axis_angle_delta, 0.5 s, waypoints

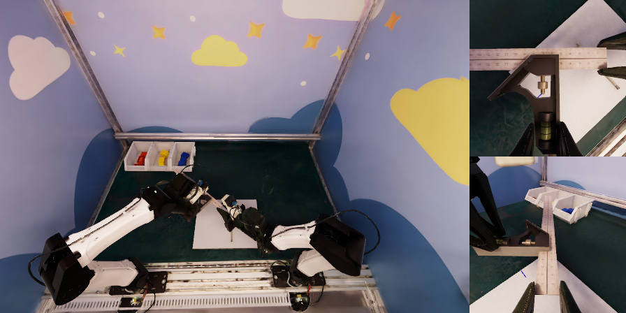R 233 -7 138, 67 70 -24, 72 -69 -1, 23. L 227 98 153, 34 -33 -88, -69 -73 0, 27. Camera -156 -26 891, 67 -5 -74, -4 -100 3

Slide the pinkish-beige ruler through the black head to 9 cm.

right position: -2.0 -2.0 -0.1; rotation: -0.07 0.61 0.79 0.5; gripper: 0.0
left position: 0.1 0.3 -0.1; rotation: 0.34 0.29 0.90 0.6; gripper: 0.0
